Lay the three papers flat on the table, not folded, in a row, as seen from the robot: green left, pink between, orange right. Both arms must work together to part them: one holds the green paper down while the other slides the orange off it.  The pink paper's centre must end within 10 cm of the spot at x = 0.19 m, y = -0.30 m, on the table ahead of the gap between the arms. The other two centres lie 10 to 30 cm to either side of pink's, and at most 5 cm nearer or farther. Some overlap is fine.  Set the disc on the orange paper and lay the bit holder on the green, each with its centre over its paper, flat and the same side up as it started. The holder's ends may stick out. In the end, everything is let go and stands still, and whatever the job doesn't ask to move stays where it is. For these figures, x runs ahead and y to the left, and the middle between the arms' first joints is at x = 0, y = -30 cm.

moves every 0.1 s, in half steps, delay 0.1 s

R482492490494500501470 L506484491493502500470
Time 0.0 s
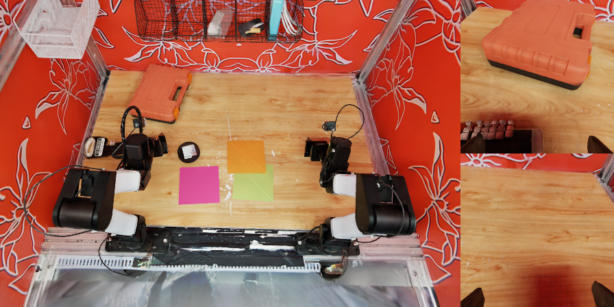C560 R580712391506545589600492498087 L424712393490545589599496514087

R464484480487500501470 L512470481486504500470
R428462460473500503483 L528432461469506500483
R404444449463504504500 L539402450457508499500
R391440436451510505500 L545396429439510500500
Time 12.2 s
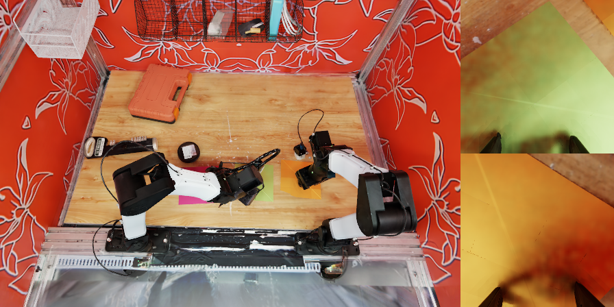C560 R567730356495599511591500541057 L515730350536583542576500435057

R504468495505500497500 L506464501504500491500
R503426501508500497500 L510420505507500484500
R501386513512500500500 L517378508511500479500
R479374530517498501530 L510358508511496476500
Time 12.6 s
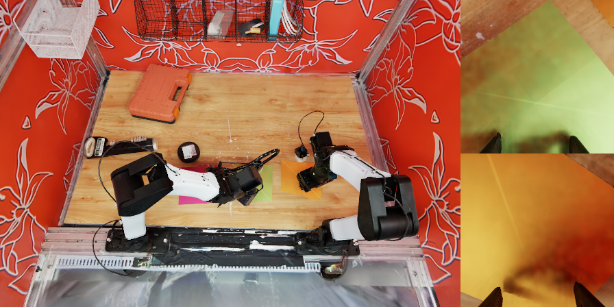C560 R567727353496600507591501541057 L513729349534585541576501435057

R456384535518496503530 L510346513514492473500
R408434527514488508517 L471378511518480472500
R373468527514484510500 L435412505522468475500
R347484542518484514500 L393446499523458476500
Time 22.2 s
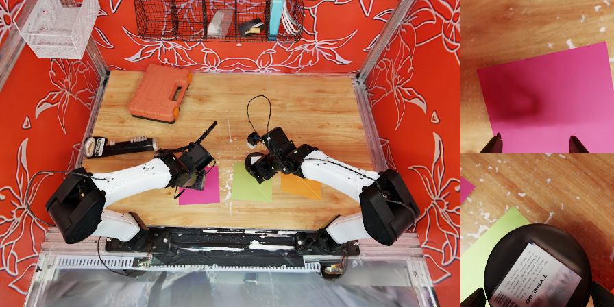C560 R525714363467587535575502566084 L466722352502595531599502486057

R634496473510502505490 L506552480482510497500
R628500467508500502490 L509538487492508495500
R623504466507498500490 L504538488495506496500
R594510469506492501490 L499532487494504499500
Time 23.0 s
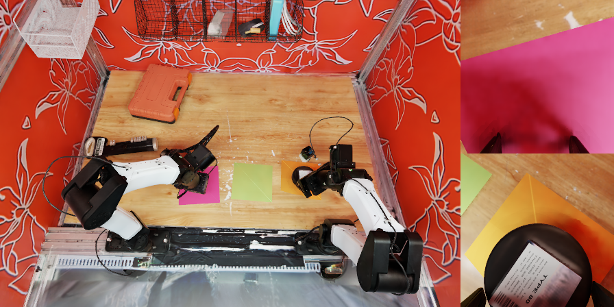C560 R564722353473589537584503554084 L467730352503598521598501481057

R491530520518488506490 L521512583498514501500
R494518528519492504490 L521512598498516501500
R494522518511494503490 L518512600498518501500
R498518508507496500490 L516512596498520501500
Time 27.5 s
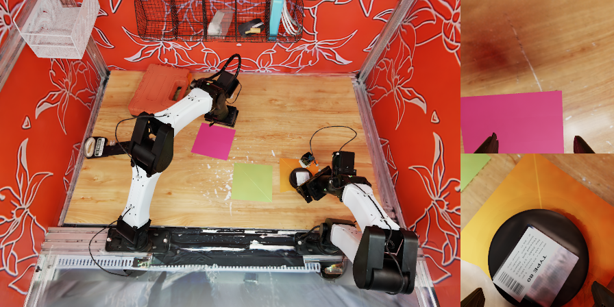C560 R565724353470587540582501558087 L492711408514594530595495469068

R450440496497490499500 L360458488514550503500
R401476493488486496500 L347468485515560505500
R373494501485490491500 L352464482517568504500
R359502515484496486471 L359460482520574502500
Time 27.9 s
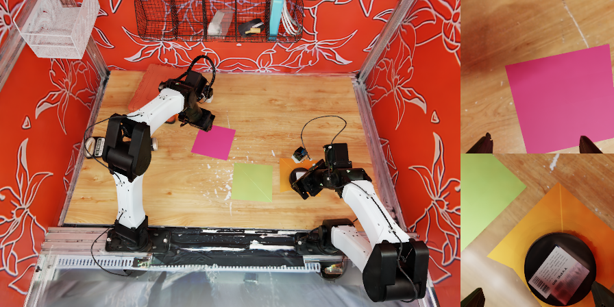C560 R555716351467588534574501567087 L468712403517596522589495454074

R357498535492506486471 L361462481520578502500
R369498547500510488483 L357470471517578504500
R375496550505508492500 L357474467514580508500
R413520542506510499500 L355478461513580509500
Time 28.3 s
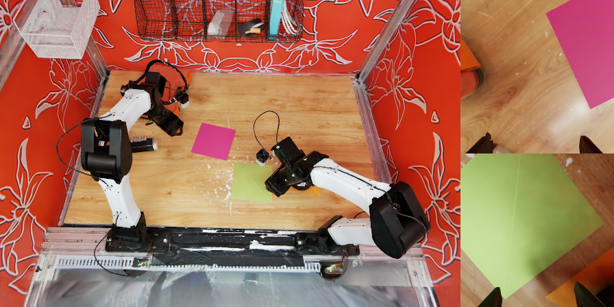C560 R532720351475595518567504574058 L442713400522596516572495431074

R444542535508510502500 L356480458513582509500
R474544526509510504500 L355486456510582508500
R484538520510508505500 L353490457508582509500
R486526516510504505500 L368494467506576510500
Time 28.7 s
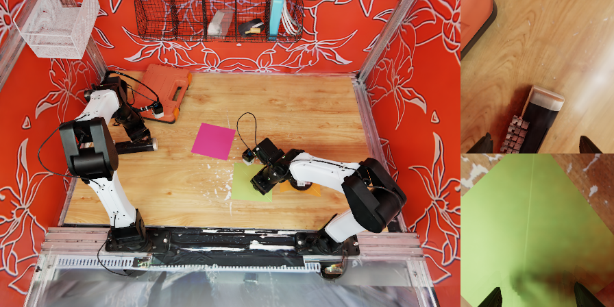C560 R524727354478596518569502572058 L417715394523597509549496413074

R486520516511502507500 L382494470506572510500
R488510515510502505500 L411488475506560510500
R489508512508500505500 L433484480506548510500
R490508511507500503500 L461480487505534508500
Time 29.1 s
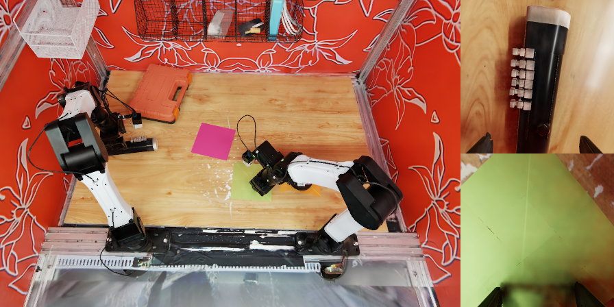C560 R523730354477595520570502571058 L399717389522597502524497403074

R492508510507500503500 L480478494504524507500
R494508509507500503500 L489478497506516506500
R493506507507500503500 L490478499506510506500
R494508506 L492480498506506506500
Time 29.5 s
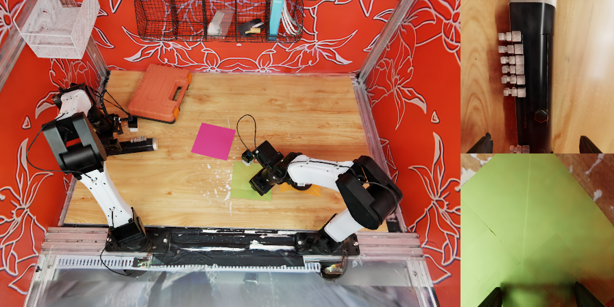C560 R523730355477595521570502571058 L396717388522598501514497401074

R494506506 L492480498504506507500
R494506506 L492480498503504505500
R494506506 L493480500505502504500
R494506506 L494480501505500504500
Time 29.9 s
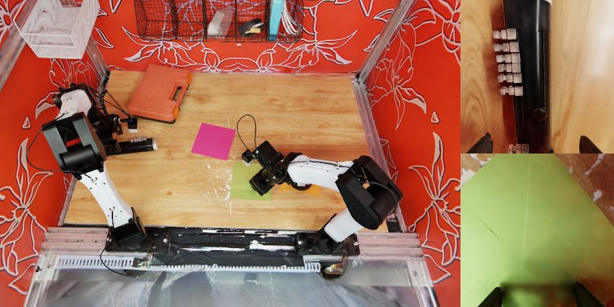C560 R523730355476595521570502571058 L396717388521598500512497401074

R494506506 L495482503507500503500
R496506505 L498484504
R496508505 L499492503
R496508505
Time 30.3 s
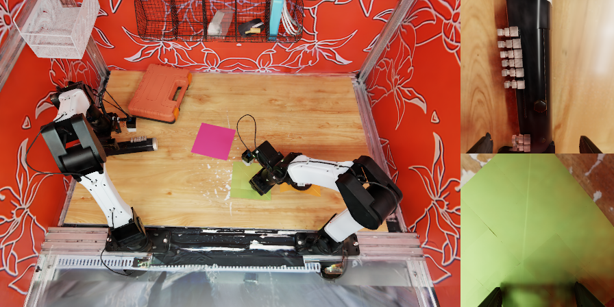C560 R523730355476595521570502571058 L395715388519598502511500401074

R496506505
R496506505
R490506485 L501520502
R483506466504498500500 L501536502499498498500
R465506444 L499558503
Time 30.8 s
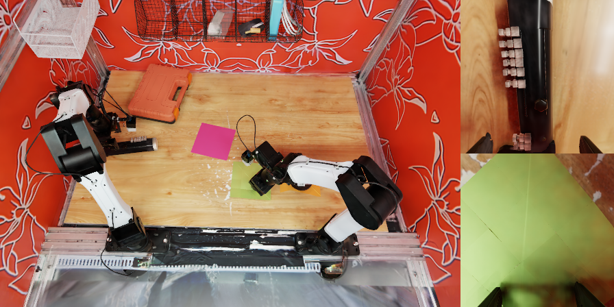C560 R522730355477595523570500571058 L395715388519598503511500401074

R451508425498496501500 L502578499497496499500
R436508439 L502586499496496498487
R428508460496500498500 L501586502496496498487
R418508485 L499578503496496498493
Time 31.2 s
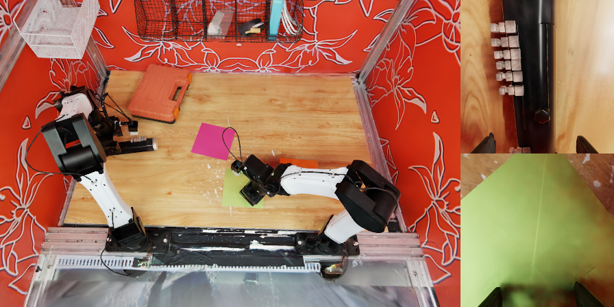C560 R513730346475594523567500574058 L395721388519598503512501401065

R409508493497502499500 L501570502
R408508501 L502554499
R408508503 L505544497
R408508508499500498500 L506536494495496496460
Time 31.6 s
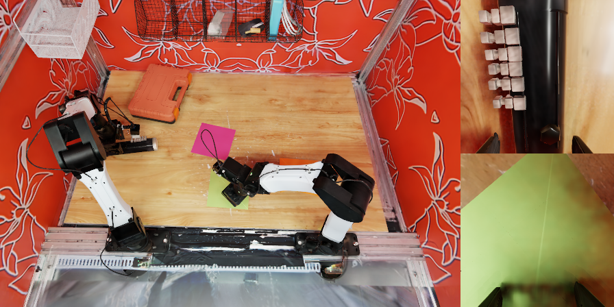C560 R498730346475594522567501574058 L394726390518598504512502401061

R408508511 L506536491493496497460
R409508512 L506534491493496497475
R410508514499498498500 L506534491493496497480
R411510516 L506534491493496497480
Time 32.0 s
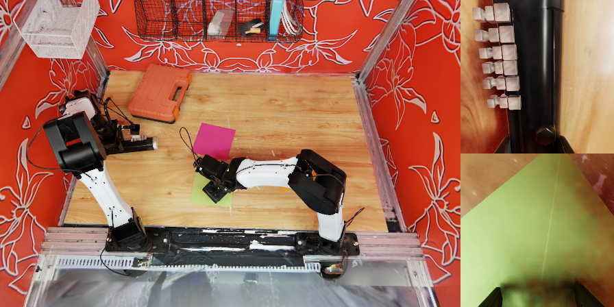C560 R482730349475594522566501575058 L394726390518598505512502401039

R412510517 L506534491493496497480
R412510517 L506518491495496496490
R412512517501498497500 L506500491495496496490
R415512518 L506476491493496497490
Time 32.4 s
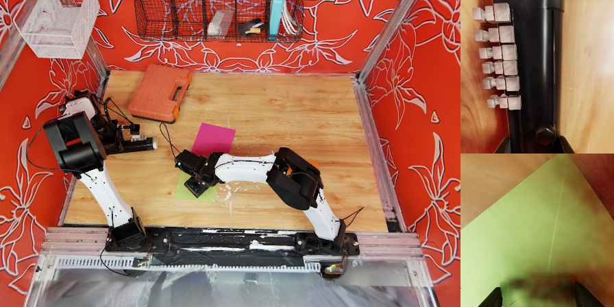C560 R466730353474594522566501575058 L394726390518598505512502401039

R419512518 L506450491493496497490
R437512513 L504442495496496498490
R455514507499500494500 L504442500
R480514498497500492500 L507458496
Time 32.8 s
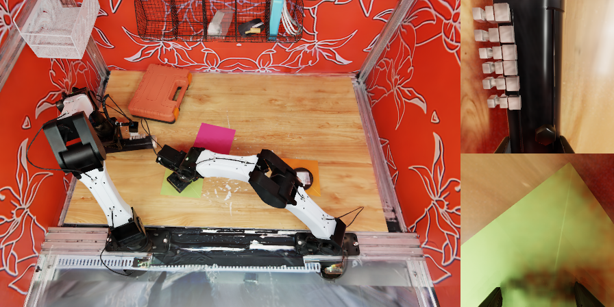C560 R452729357472594522565501576058 L394722389519598502512500401039

R494514494499500494500 L506472494
R502514492 L505480497
R503514493 L504484500
R503514493 L502484503
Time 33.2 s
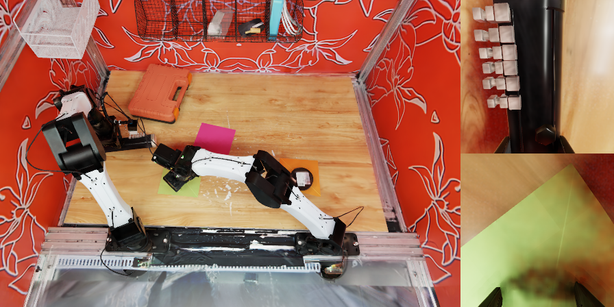C560 R450730358473594522565501576058 L395719388519598501512498401039

R503514493 L502484503
R503512493 L501486506
R503512493 L501488506
R503512493 L502494503
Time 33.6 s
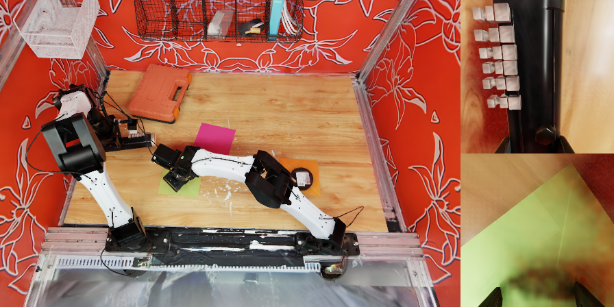C560 R450730358474594522565501576058 L395718388519598502513499401039

R503512493
R503512493 L503502501
R501512494 L504502500
R501512494 L503502501
R501510494
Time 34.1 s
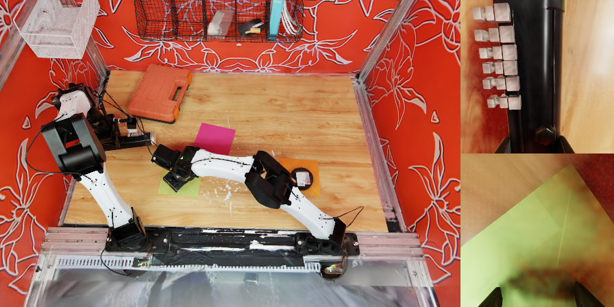C560 R450730358474594522565500576058 L394717389519598502514500401039

R501510494
R501510494
R501510494
R501510494
R501510494
R501510494
R501510494
R500488496499500503500
R498466497501500506500
R493418500505500516500
R489372502509498525500
R484332505513498532500
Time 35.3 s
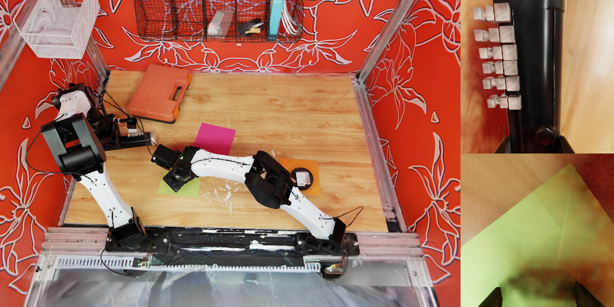C560 R450729357474594522566500576058 L395717389519598503514500401039

R476296515517500542500
R490312549517502539500
R509344575515504531500
R539394612510504520500
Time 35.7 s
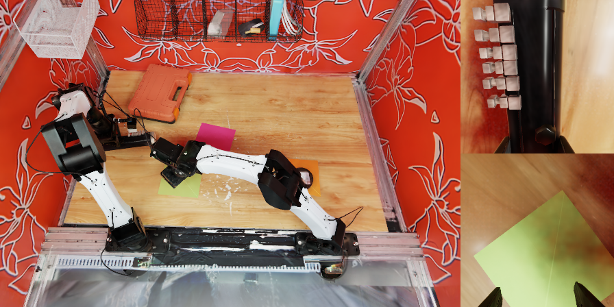C560 R450714357466591525565503576058 L395717389519598503514500401039

R569428648509506511500
R585442666509506506500 L522502486499508498490
R584446664508504505500 L544502472499516498490
R574454652508500502500 L579504448500528500490
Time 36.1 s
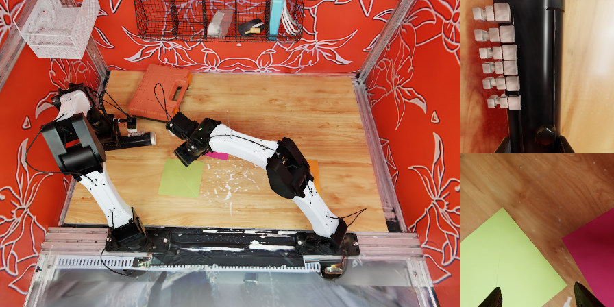C560 R462711377469591526570503572058 L395718388519598502513499401039

R570470642507498500500 L606498436503540501490
R562504614503496498500 L617494434506546501490
R555524591503496498500 L612494437508546502490
R531532556506494501500 L609500437506546501490
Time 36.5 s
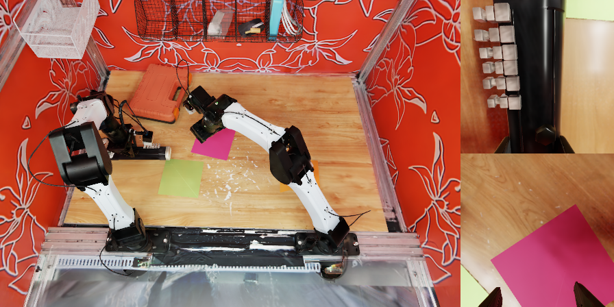C560 R473714397473593527572501569058 L413717377520598496494497400039

R510532534509494506500 L608504435504544500490
R498524523507494507500 L610506434503544501490
R490518522507496507500 L611506433504544500490
R488510526508496509500 L608508435503542501490
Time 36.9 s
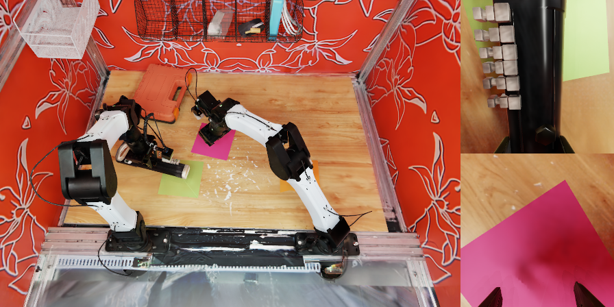C560 R478726399478595523572500570058 L431717366519598492469499405039

R492510524507498507500 L603510435503538501490
R494510520504498507500 L578528451502526499490
R496512519503498505500 L555546463500514500490
R494512520503498505500 L525556484
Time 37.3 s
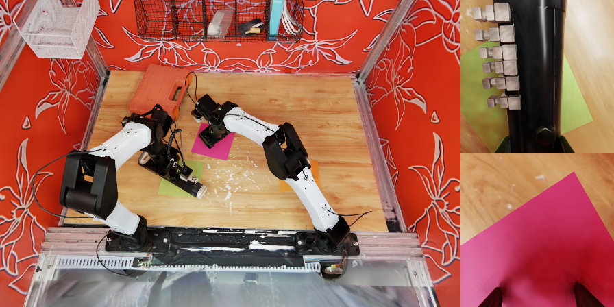C560 R478730399479595522571500570058 L448718355517598489447499415039

R494510520503498505500 L509558499
R496510519 L504552507
R499510517 L501550506
R499510517 L502536503
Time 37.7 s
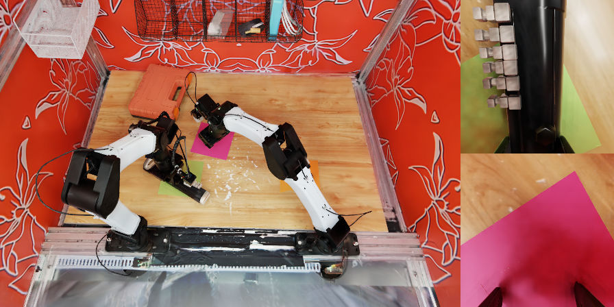C560 R478730400478595522571500570058 L450724354517598489447500415039

R499510517 L501526502
R499510517 L499520498
R499510517 L500518496
R499510517 L497518492
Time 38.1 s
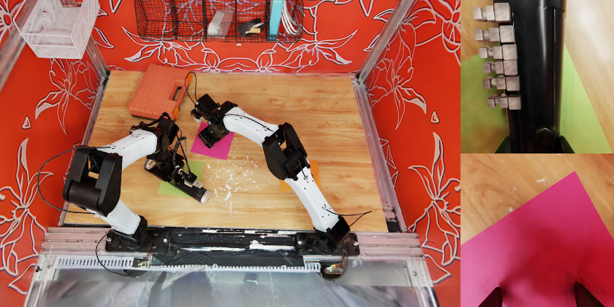C560 R478730400478595522571500570058 L450726355517598491447501415039

R499510517 L497516492
R499510517 L497516492
R499510517 L497514492
R499510517 L497514492
R521510515 L497506492497500502532
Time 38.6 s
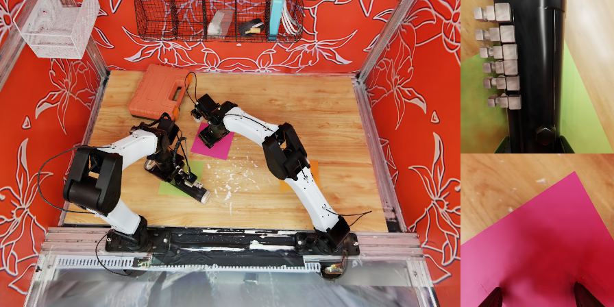C560 R478730400478595522571500570058 L450726355517598491447502415039

R544510510504496502500 L497500492497500502532
R574512501504494502500 L497498492497500502524
R601510496500492500500 L498494497
R627512484497492495500 L498478497
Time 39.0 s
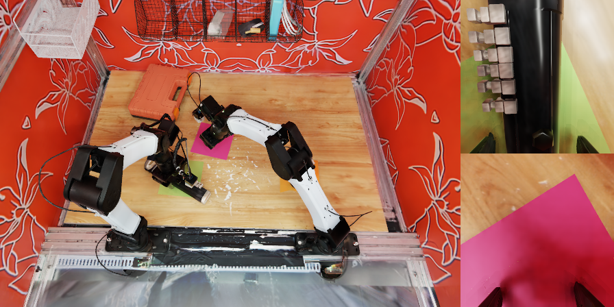C560 R479730399472593524569501573058 L450727354517598490447500415069

R641512480495494492500 L498462497
R624512453494492490500 L496432498
R604512428494488490500 L498402504
R576512403494486490500 L489390505503480498518
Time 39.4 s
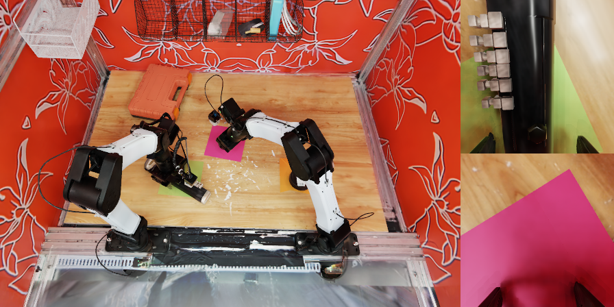C560 R494730396470592525566501575058 L450724354517598488447499415069

R559512390491484489500 L475392497500460496518
R551512385491484489500 L460404485495438492510
R541510377491480489500 L453410485491424489500
R543512369491480489500 L457416487493424488500
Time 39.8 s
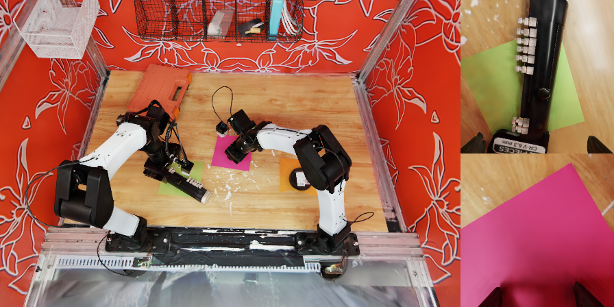C560 R500730383469592524562500579058 L447710355522597494464502407087

R543510369491480489500 L463420490494428490500
R546510374494482490500 L473434491495442492500
R548510378494482490500 L479446492497454492500
R547510398494486490500 L487462494500472496500
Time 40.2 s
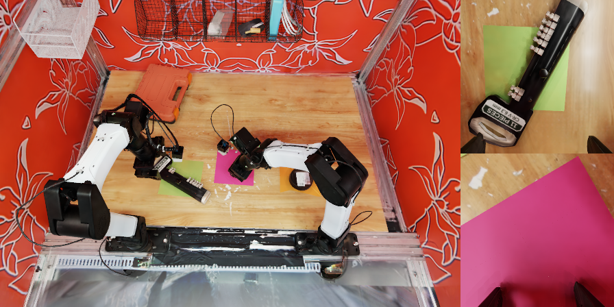C560 R503730366467592521554500584058 L442701355527596500498500400087

R544510416491490489500 L493472497501484497500
R539510445492494491500 L496476500503492498500
R535510462492498491500 L496476505504494500500
R534508472492498491500 L496476505506496499500
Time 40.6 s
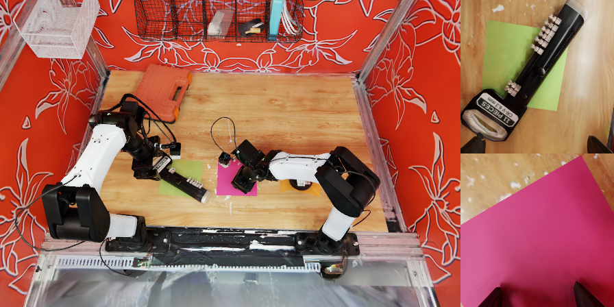C560 R505730356466592520549500587058 L441699353529596499506497400087

R532508473492498491500 L496476505507496500500
R532508473494498490500 L495482503506498501500
R532508473492498491500 L496488500
R532508473492500491500 L496496500
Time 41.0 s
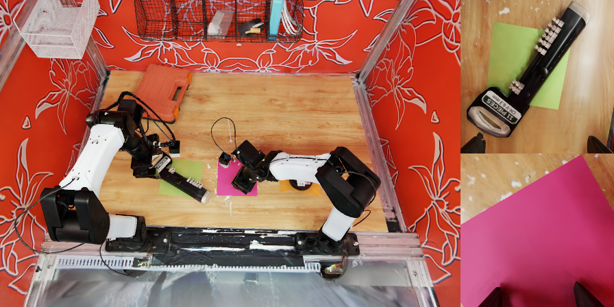C560 R505730356466592520549500587058 L441697354529596502507500400087

R532508473492500491500
R532508473492498491500
R532508473492498491500
R522486482497498495500
R513462490501498502500
R507414496504498507500
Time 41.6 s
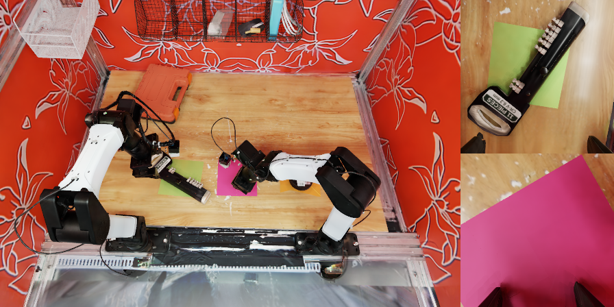C560 R505730356466592519549500587058 L441696354529596502508500400087

R499366506509500511500
R507342519507522512530
R521336529505546508530
R555364524496570500517
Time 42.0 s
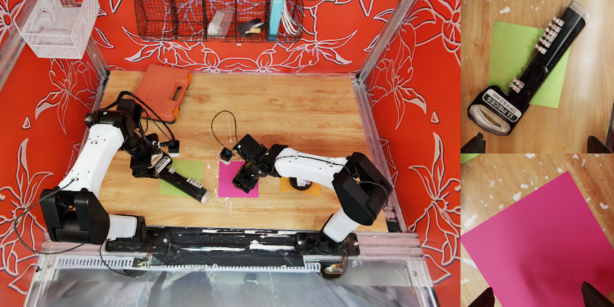C560 R506717355468593519552501585078 L441696354529596502508500400087

R583392519487586494500
R597402519485596491500
R604398522485602491500
R598396524489598490500
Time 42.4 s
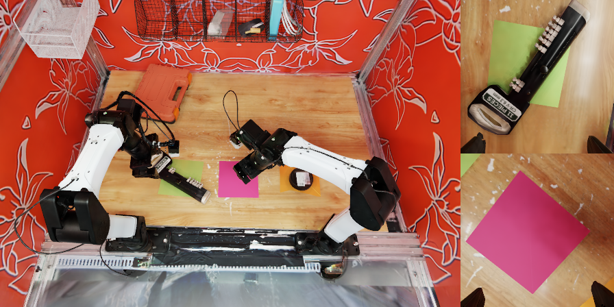C560 R514704357481596520579503561086 L440696354529596502508500400087

R594402519490594492500
R583424512492576491500
R570444506493562493500
R549462503497540495500
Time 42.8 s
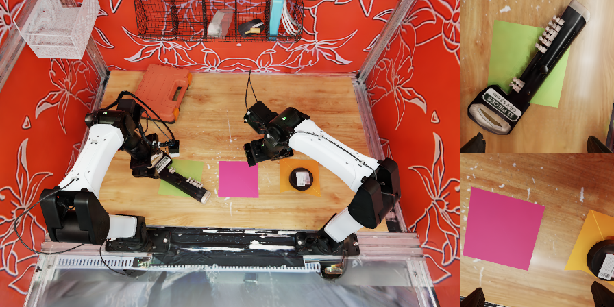C560 R524692360494598518597502524086 L440696354529596502508500400087

R532470506503524498500
R521472511508514502500
R516470514512510504500
R512470519513508506500
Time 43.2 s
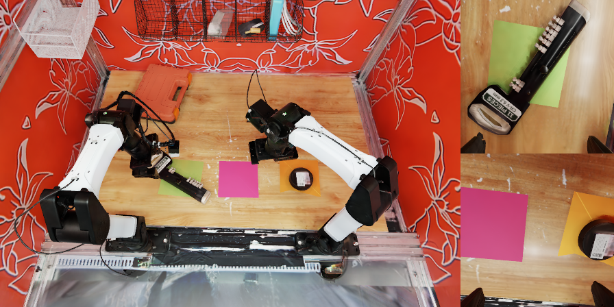C560 R528691358500599513599498513086 L440696354529596502508500400087

R512470519513506506500
R508470516513506506500
R505472511510502505500
R501478506508500505500
